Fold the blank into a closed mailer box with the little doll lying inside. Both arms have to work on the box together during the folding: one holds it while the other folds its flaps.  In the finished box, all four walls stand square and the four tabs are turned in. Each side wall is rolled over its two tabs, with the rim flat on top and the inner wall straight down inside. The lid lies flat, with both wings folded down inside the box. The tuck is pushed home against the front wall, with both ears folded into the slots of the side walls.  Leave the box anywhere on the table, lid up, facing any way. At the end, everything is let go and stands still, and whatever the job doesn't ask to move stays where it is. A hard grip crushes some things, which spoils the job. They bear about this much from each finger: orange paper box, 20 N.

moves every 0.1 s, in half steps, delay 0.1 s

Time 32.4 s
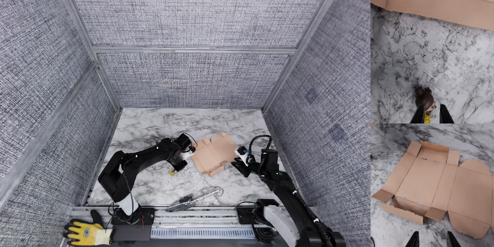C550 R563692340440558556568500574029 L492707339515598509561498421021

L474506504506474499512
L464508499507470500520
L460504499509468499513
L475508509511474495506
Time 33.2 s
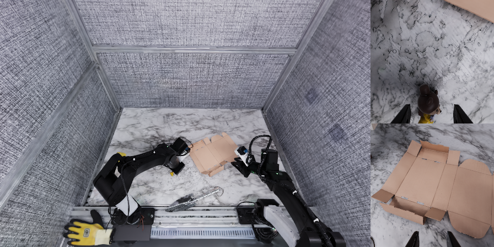C550 R563692340440558556568500574029 L488712338516598515573499432047

L495528515503494501500
L492524510502494503500
L488522503500496504500
L485522498499496506500
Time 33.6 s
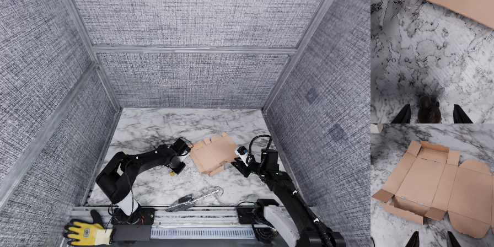C550 R563692340440558556568500574029 L489714340517597517574499432047

L480526494497496507500
L479526492495496508500
L480522494497496507500
L483516496499496506500
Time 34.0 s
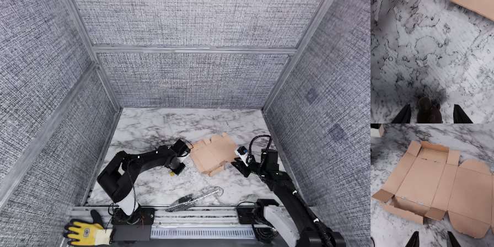C550 R563692340440558556568500574029 L489716339516598515574499432047

L485512498500496504495
L485512498500496504495
L486510499500496504494
L485510498499496506494
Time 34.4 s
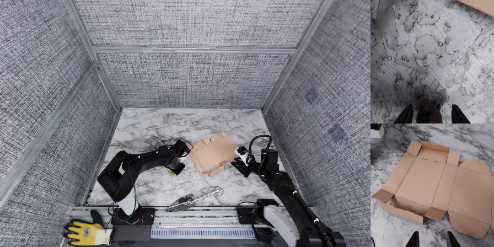C550 R563692340440558556568500574029 L488717339516598515574499433043

L487508498500496504494
L491506501499496503494
L493504500499498503494
L498500501500498500494
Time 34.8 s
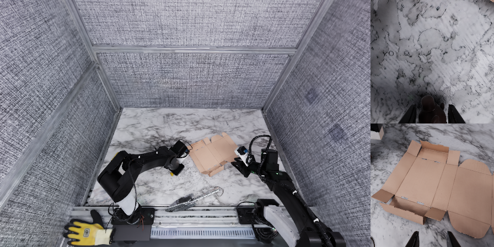C550 R563692340440558556568500574029 L487718339513598515575500434035

L500500500500500500494
L500500500500500500494
L500500500500500500494
L500500500500500500495
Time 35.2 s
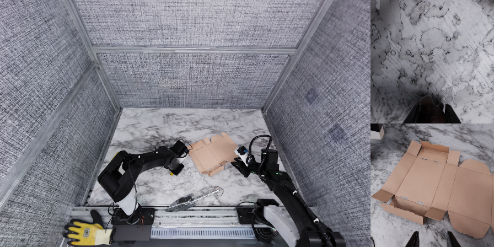C550 R563692340440558556568500574029 L487718339513598516575500434029

L500500500500500500495
L500500500500500500507
hold
hold
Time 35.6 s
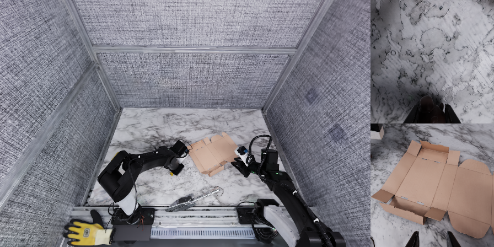C550 R563692340440558556568500574029 L487718339513598516575500434028

hold
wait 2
L500500500500500500514
L500500500500500500514
L500500500500500500509
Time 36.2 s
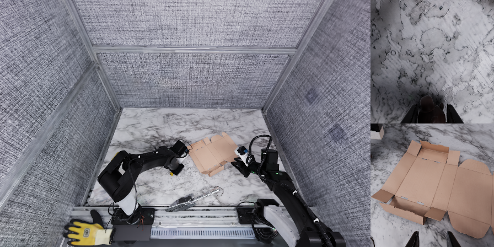C550 R563692340440558556568500574029 L487718339513598516575500434037

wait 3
L501502497
L500504496497500499500
L499510491
L497512488496502500500
L497512488
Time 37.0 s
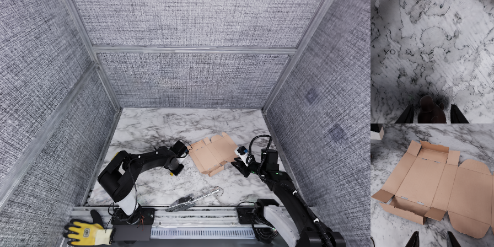C550 R563692340440558556568500574029 L486719339513598515575500434041

L499508491
L502506492
L502506492
L503504493
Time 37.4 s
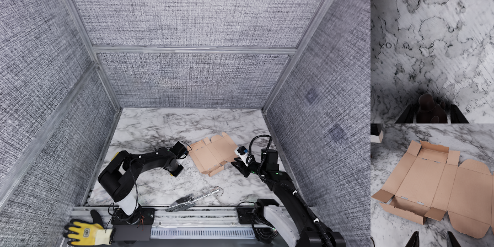C550 R563692340440558556568500574029 L485720337512598514575500434041

L505500497497502499495
L505498497499502498495
L505498497499502498494
L505498497499502498494
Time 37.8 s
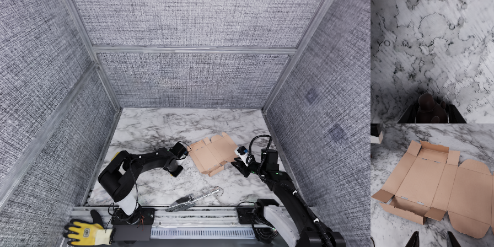C550 R563692340440558556568500574029 L485721337512598514575500434037

L505498497499502498494
L505500497499502498494
L503500498499502498494
L503500498499502498494
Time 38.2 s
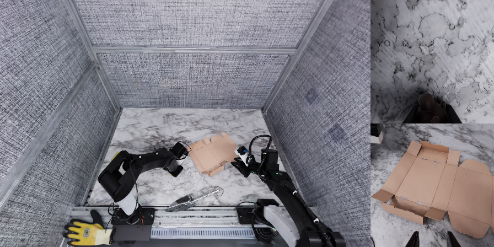C550 R563692340440558556568500574029 L485721337512598514575500434030

L503500498499502498495
L503500498499502498495
L503500498499500498507
hold
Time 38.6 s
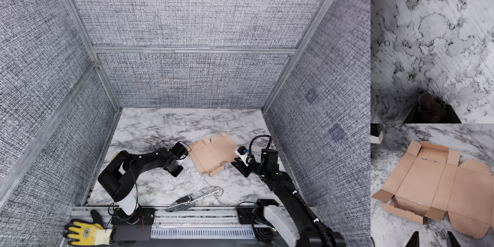C550 R563692340440558556568500574029 L485721337512598514575500434030

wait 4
L499492494497500502500
L493484488493500504500
L494464490493500504500
L494444494495500508500
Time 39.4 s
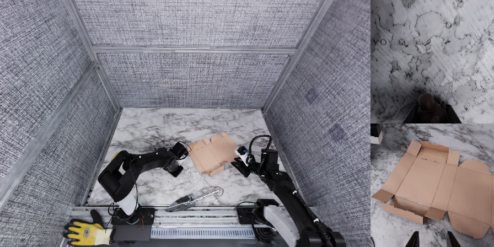C550 R563692340440558556568500574029 L485720336512599512575498434030

L513428513502502503500
L529422524506502501500
L548434532507506500500
L559454534507510503500
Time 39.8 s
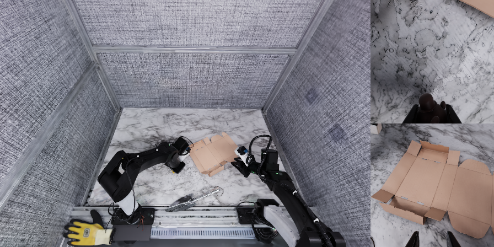C550 R563692340440558556568500574029 L489711339514598511574497433030

L546478526501508506500
L546494526499510510500
L553494529501510509500
L551490530502510508500
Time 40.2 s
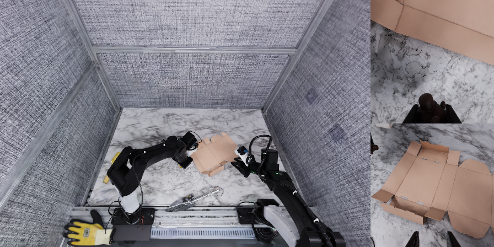C550 R563692340440558556568500574029 L500708344515598511571497430030

L557490531502514508500
L557490531501514509500
L548492529502512508500
L552494527501514509500
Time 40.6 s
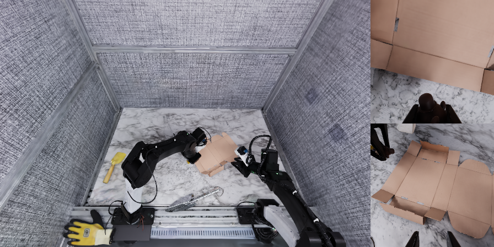C550 R563692340440558556568500574029 L511707350516598510567497426030

L553494526499516510500
L549494526501514509500
L547496523499514510500
L536498516498514513500
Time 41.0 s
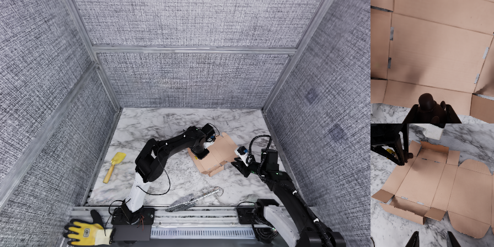C550 R563692340440558556568500574029 L522707355516598509562497421030

L537496517497512511500
L524500509497510511500
L513500506499508510500
L509498506502506508500
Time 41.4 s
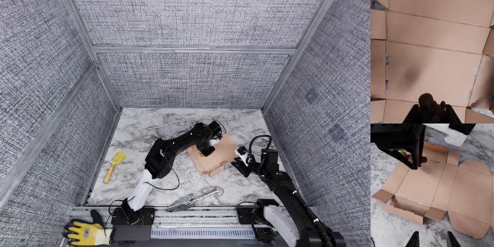C550 R563692340440558556568500574029 L530706359516598507558496419030

L508498509505504504500
L511498510505504504500
L512498512505504504500
L513498513507504503500
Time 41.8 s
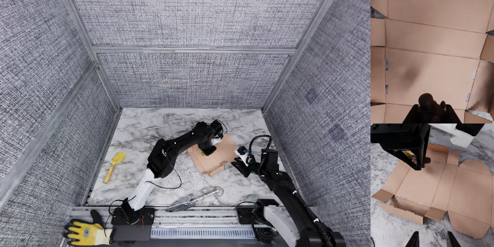C550 R563692340440558556568500574029 L532706360516598507557496418030

L511500510507504503500
L508500509507502503500
L507500507505502504500
L502500508505502504500
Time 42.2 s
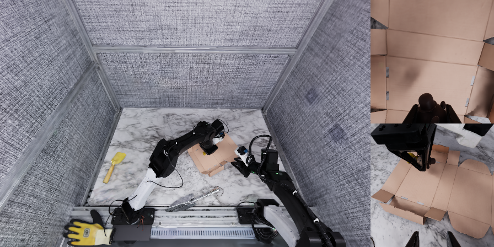C550 R563692340440558556568500574029 L534706361518598508557497418030

L499500506505502504500
L497500502504502507500
L497500502504502507500
L497500502504502507500
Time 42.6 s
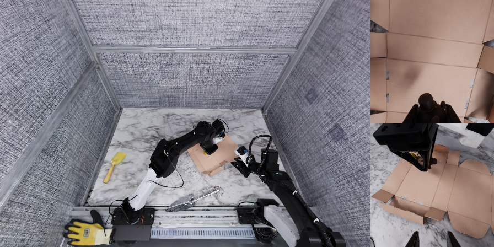C550 R563692340440558556568500574029 L535706361518598508556497418030

L496502505503502505500
L496502505
L494502506
L496500505
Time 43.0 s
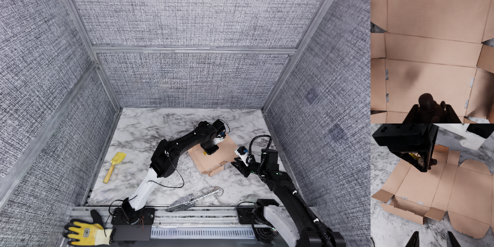C550 R563692340440558556568500574029 L535706361517598508555498417030

L497500502
hold
hold
hold
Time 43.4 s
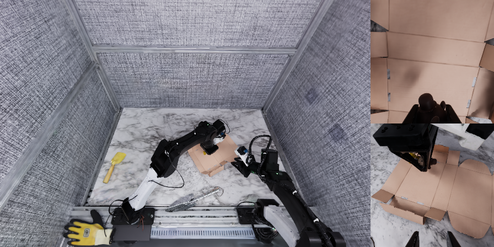C550 R563692340440558556568500574029 L534706361516598509555499417030

L506508506504498495500
L511516510506498494500
L508534505504500495500
L505538504506498494500
L504530502504498495500
L504520502504498495500
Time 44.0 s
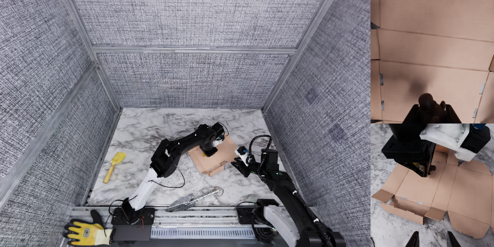C550 R563692340440558556568500574029 L533713361514599508555499417030

L509506504505500492500
L504512500
L501506497
L503502498502500496500
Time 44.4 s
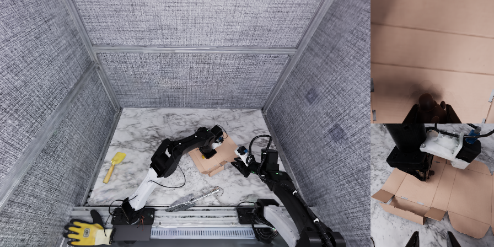C550 R563692340440558556568500574029 L533718361514599508555499417030

L504498500
L503502498
L501506497501500497500
L501506497
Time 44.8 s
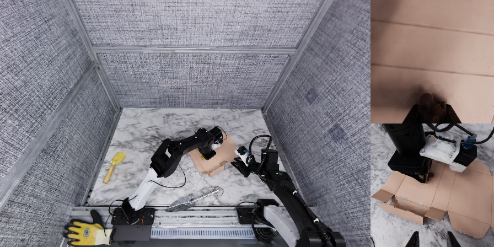C550 R563692340440558556568500574029 L533720361514599508555499417030

hold
L502500496501500497514
L502498496501500497513
L501500497502498499509
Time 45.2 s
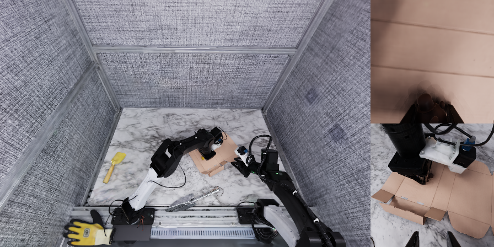C550 R563692340440558556568500574029 L533720360515599509555499417038

hold
hold
hold
hold
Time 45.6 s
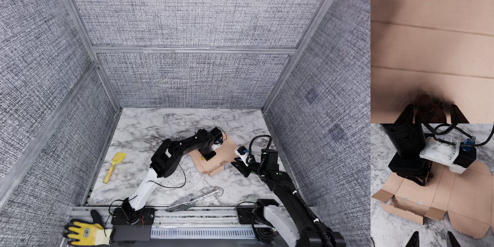C550 R563692340440558556568500574029 L533720360515598509555499417042

hold
hold
hold
hold
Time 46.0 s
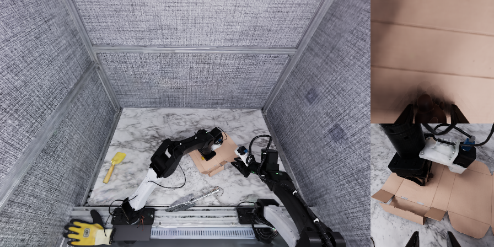C550 R563692340440558556568500574029 L533720360515598510555500417042

L488480488494500506500
L477460481490500511500
R501502502496510498500 L485432491492498502500
R500504504492520498500 L499404503498494492500
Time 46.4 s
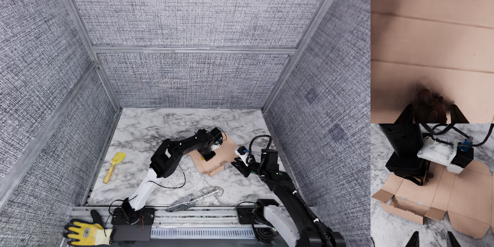C550 R563692340440558556568500573029 L532719359513599508556499417042

R495508503487534498500 L503404517501488483500
R492508502485544498500 L502408522503484475500
R498510504483554499500 L484424524500480474500
R511518507480564498500 L471444525496476474500
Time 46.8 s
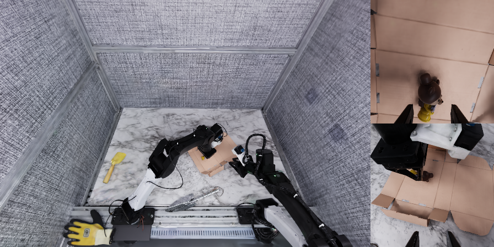C550 R559692339447561558575502566029 L531711359516598508559496420042

R521520511480570498500 L465460524495476477500
R525516510480572498500 L471468522494476475500
R520512509483570499500 L475466520496476474500
R513504506483568499500 L478460521496476474500
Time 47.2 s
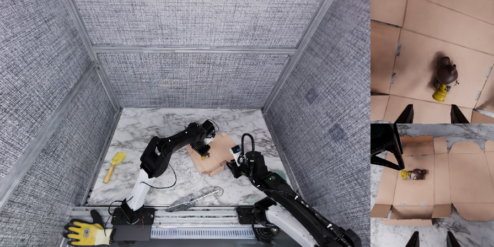C550 R557694339462567563589507546029 L523709361521598505569489428042

R507504503483564499500 L478454525498476473500
R506504501485564498500 L479456527498476473500
R506504499485562498500 L475458525498478473496
R507504496485562498500 L474460523498478473500
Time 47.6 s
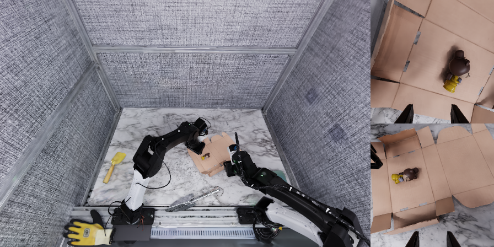C550 R554696338478575563597509523029 L517707362527596504576481438041

R509502495486562497500 L474460523498478473500
R507502493485560495500 L477460524498478473500
R508504490484558493500 L477458524498478473500
R507506489483558492500 L477460524499478475500
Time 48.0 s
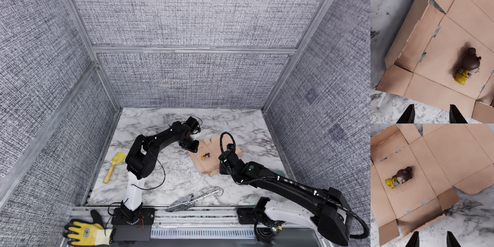C550 R550697338493581558599510498029 L511706363534594504582473449039

R508506486485558491500 L474460523499478475500
R509506485484556489500 L474460523499478475500
R511504484484556489500 L472460524499478475495
R511504484484554486500 L472460524499476475495
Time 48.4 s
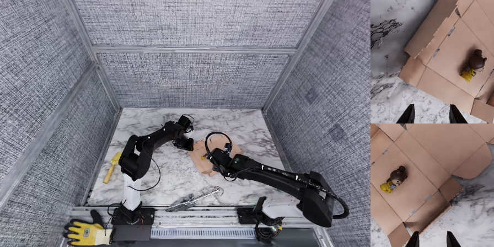C550 R546698337507587550596508473029 L505705365540592505585465461038

R510504482483554484500 L472460524499478475500
R511504479481552484500 L472460524499478475500
R513504476481552484500 L474460526500478474500
R511504472479552485500 L472462524500478474500
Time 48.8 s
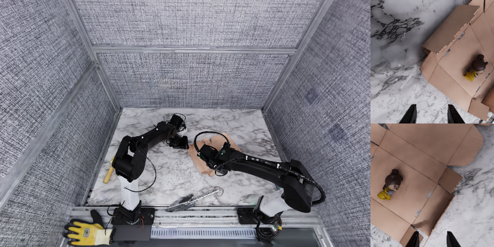C550 R542698338519590539586504450029 L499703366546589507587457474035

R511506468476552484500 L472460524499478475500
R508506467476550484500 L472460524499478475500
R510506466475550482500 L472460524501478476500
R512504467475550482500 L473462521500480477500
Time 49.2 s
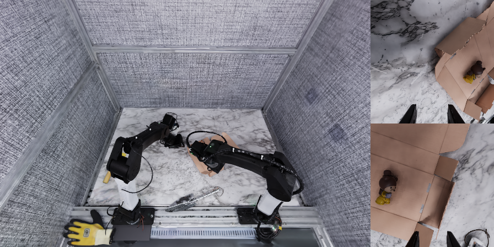C550 R538699337527593526572499431029 L492702368551585510586450487035

R521502469478538483500 L484462519502486480500
R524500466480534482495 L488462522505488481495
R528500469480530482495 L487466517504490483495
R523500472480530482500 L484466517504490483500
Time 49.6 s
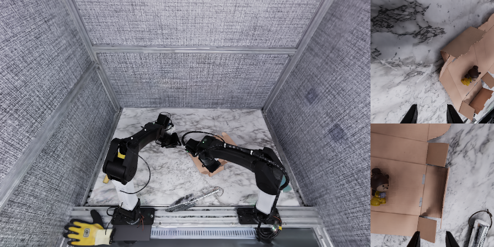C550 R535699336530594514559493420026 L488701369555583513583445496032

R524500474482524483500 L488466519505490485500
R525500480485518483500 L489468516506494487500
R526500484488512484500 L492470514507496489500
R523500491491508485500 L491472515508496490500
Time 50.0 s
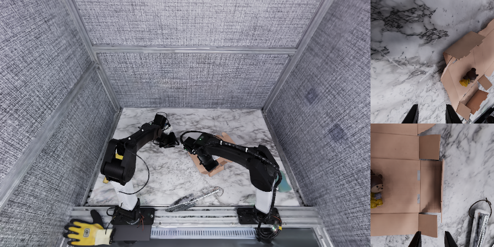C550 R534700335531595506550489414025 L486701369557581514582442502031

R523502491491506485500 L492472514508496490500
R523500488492504484500 L495472515509498492500
R528500485491502482500 L499470514509500492500
R530498484491502482500 L501470513509500492500
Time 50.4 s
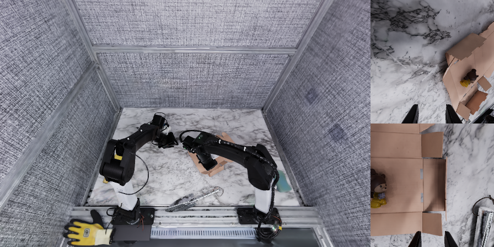C550 R533700336531595506549490413025 L484701369557581515581442504031

R530498484491502482500 L501470513507500493500
R530498484491502482500 L501470513509502492500
R528498485492502484500 L501474513507502493500
R524498490495500489500 L503480512507500496500
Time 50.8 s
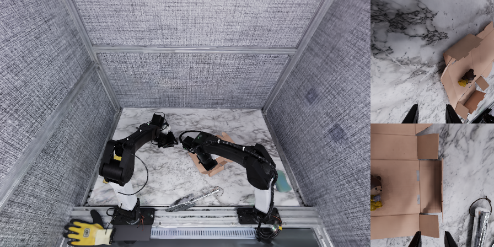C550 R534700335534594503548486413025 L484699370558580516580440503031

R516496495498500492500 L504486510
R511498498 L504488510
R507498500 L502490508
L503494505
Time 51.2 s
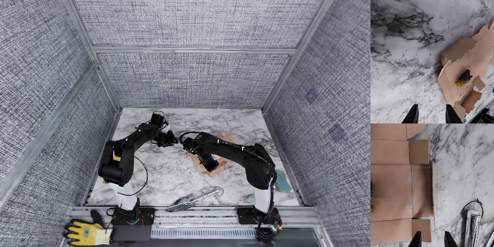C550 R536700334538593501547482413025 L484698371560578518579439503031

hold
hold
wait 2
R499522510504498507500
R500542519509498511500
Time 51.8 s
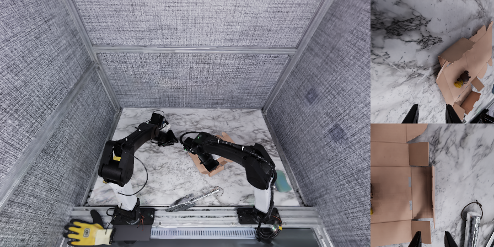C550 R537700334538592501547482413025 L484697371560578518579439502031

R512554516505498509500
R515548512505498509500
R511536510505498509500
R505530509505496509500
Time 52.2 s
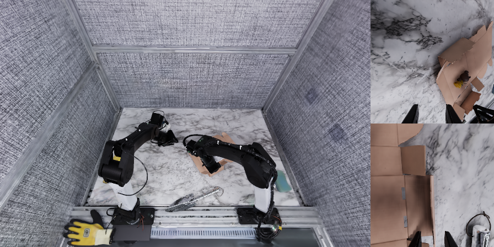C550 R541708334539592500545481413025 L484697371560578518579439502031

R501524509508496509500
R497518511508496509500
R497514511508496509500
R493506511506496510500
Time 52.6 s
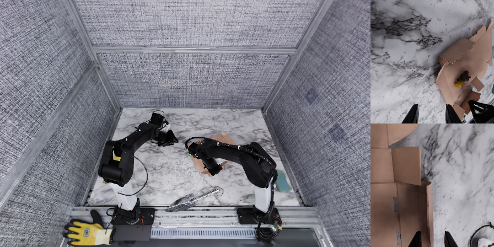C550 R543713334540592500544481413025 L484697371560578518579439502031

R497504507504496507500
R500502504503496505500
R506504499
R506502499501496502500
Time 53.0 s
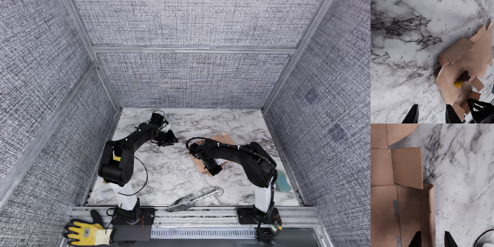C550 R544715334539592500545481412025 L484697371560578518579439502031

hold
R496494505503496505500
R496494505503496505481
R494494506503498505481
